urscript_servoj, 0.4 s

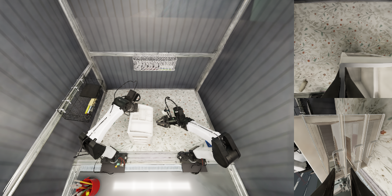R joints 24 77 38 -2 -57 58, 222 -44 161, 1 94 -35, -8 -35 -93, 31. L joints -31 85 90 -69 -12 -25, 310 162 243, 46 -3 -89, -5 -100 1, 9. Camera -106 47 894, 63 0 -78, 0 -100 0
servoj([0.4187, 1.3380, 0.6653, -0.0413, -0.9966, 1.0089]) # right
rq_move(174) # right
servoj([-0.5398, 1.4847, 1.5716, -1.2120, -0.2061, -0.4420]) # left
rq_move(232) # left

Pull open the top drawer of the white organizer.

servoj([0.4272, 1.3039, 0.6485, 0.0225, -0.9766, 1.0270]) # right
rq_move(175) # right
servoj([-0.5405, 1.4880, 1.5797, -1.1983, -0.2303, -0.4418]) # left
rq_move(255) # left
